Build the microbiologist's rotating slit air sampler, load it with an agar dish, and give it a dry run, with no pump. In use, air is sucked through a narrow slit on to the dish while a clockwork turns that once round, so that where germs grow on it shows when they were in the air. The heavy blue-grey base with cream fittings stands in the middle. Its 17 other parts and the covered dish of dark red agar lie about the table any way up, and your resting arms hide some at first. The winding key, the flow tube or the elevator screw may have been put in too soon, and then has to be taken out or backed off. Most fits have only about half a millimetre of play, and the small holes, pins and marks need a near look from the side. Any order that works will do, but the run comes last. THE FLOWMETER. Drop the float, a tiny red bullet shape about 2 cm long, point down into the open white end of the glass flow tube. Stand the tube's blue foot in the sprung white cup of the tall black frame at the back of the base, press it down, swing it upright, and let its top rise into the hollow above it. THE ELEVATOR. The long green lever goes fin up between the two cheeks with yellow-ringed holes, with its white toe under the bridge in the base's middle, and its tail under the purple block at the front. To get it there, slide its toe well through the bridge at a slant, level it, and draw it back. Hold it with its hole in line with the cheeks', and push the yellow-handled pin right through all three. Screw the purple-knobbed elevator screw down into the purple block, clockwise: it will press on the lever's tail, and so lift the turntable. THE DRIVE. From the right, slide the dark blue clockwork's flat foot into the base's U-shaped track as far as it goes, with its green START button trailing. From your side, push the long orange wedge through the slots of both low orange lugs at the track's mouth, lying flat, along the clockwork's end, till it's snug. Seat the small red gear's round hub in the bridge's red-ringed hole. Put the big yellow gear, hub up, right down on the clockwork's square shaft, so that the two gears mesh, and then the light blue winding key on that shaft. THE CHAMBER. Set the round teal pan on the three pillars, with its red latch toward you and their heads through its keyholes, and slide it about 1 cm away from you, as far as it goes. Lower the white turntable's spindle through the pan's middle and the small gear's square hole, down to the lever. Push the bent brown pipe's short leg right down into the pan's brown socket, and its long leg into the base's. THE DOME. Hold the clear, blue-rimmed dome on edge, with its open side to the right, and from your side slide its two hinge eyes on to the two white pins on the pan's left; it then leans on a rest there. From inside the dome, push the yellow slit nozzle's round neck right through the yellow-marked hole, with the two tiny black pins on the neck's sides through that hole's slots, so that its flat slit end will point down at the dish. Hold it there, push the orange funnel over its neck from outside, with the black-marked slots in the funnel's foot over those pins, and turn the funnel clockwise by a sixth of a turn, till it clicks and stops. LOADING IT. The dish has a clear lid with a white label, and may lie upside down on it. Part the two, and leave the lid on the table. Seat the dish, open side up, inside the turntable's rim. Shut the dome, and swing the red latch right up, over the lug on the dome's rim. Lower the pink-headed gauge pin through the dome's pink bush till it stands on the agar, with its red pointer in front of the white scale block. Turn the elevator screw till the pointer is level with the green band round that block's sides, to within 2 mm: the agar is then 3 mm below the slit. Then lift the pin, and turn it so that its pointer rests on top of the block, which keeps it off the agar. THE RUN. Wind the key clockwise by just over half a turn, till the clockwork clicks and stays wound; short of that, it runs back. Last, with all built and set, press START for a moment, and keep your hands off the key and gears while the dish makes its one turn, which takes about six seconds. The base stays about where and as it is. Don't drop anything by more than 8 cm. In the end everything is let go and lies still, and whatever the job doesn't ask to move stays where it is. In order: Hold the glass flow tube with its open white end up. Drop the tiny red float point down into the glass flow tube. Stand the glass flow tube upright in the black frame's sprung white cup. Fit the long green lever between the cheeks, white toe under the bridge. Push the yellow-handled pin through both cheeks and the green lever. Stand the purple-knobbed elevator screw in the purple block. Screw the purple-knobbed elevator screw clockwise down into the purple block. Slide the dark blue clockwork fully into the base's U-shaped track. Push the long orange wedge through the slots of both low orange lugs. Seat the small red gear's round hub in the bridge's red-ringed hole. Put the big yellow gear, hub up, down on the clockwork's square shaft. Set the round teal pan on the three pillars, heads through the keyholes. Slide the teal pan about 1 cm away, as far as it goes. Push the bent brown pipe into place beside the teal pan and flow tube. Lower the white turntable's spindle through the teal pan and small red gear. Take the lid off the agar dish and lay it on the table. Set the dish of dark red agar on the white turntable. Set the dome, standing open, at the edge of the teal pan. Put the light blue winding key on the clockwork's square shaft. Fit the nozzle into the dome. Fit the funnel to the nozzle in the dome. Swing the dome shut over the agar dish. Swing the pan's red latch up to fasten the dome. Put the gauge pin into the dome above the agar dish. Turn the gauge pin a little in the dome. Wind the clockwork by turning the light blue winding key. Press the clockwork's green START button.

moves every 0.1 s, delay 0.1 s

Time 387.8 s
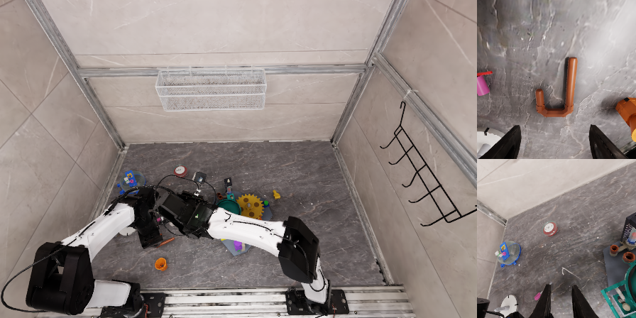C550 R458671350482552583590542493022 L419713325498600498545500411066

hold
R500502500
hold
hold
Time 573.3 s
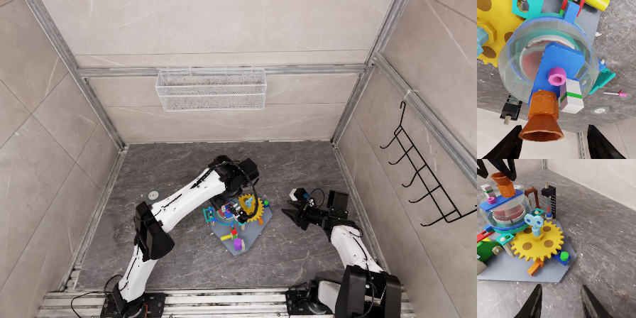C550 R544690346427542554559499581039 L483683350478593529422501438062

L511491511508500492500
L512491511509500492500
L512491511509500492500
L512490512509500492500
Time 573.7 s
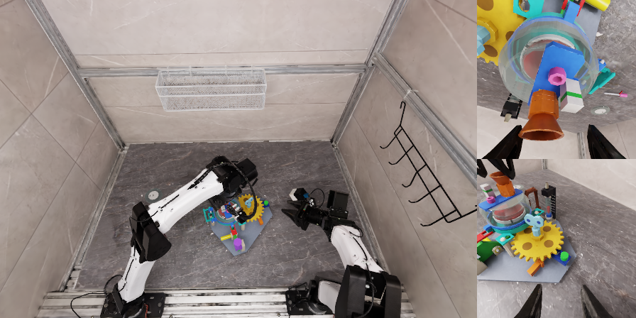C550 R544690346427542554559499581039 L483682350480593530422503438062

L512490512509500492500
L512490512510500491500
L512489511510500491500
L512488511510500491500
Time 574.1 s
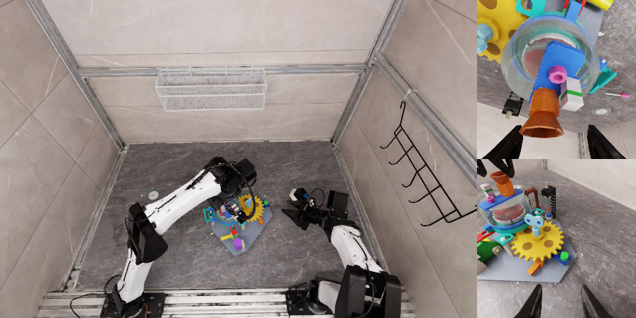C550 R544690346427542554559499581039 L483682350482593532422506438062

L513488512510500491500
L513489512510500491500
L513488512511500491500
L513487512511500490500
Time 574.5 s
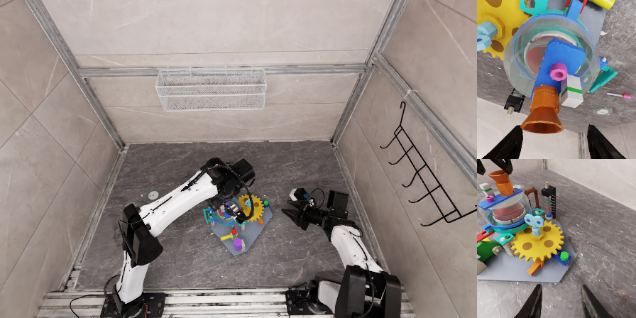C550 R544690346427542554559499581039 L482680350484593534422509438062

L514486512512500490500
L514485512512499489500
L517485514513499488500
L519485515513500486500
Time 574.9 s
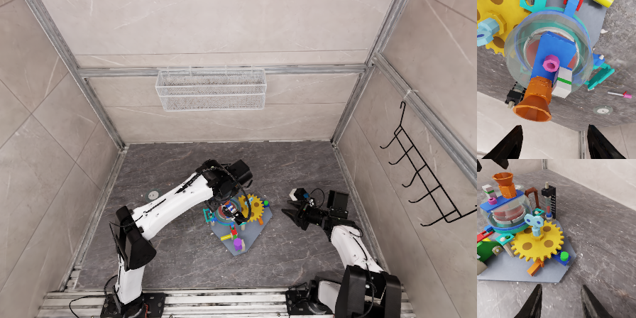C550 R544690346427542554559499581039 L481679349486592537422513439062

L521485515514500484500
L524483513513501478500
L528481512512502472500
L542472509512508460500
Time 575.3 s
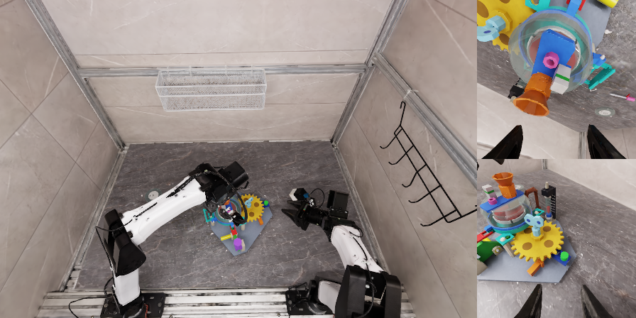C550 R544690346427542554559499581039 L481677348492591542423521439062

L556464507513513450500
L553458499515518444460
L544453494518521441460
L530460487520522445460
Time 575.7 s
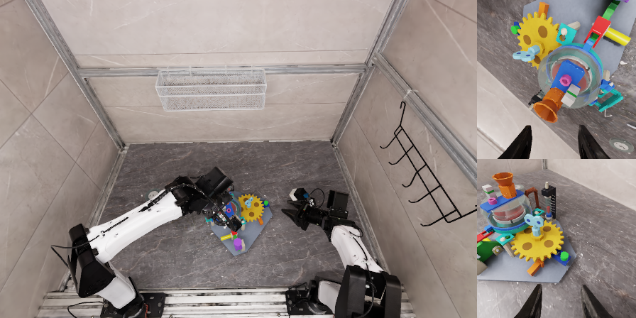C550 R544690346427542554559499581039 L485675341527586543431549447034

L522463485522522449476
L522466489524521455489
L523466494525520459500
L522472498524517464500
